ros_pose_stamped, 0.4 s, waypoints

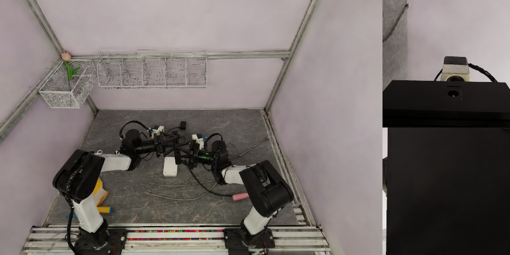R 300 -15 195, 22 97 -1, -2 0 -100, 91. L 360 8 188, 21 -98 -3, 5 -2 100, 66. Camera -121 -73 878, 64 0 -77, 0 -100 -1
right_pose: {position: {x: 0.3002, y: -0.0147, z: 0.1952}, orientation: {x: -0.705, y: 0.085, z: -0.073, w: 0.701}}
right_gripper: {position: 0.0914}
left_pose: {position: {x: 0.3598, y: 0.0080, z: 0.1883}, orientation: {x: 0.711, y: 0.094, z: 0.058, w: 0.694}}
left_gripper: {position: 0.0664}

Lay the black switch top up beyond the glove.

right_pose: {position: {x: 0.2887, y: -0.0510, z: 0.1898}, orientation: {x: -0.737, y: 0.144, z: -0.076, w: 0.656}}
right_gripper: {position: 0.0921}
left_pose: {position: {x: 0.3678, y: 0.0566, z: 0.1928}, orientation: {x: 0.748, y: 0.068, z: 0.173, w: 0.637}}
left_gripper: {position: 0.0257}
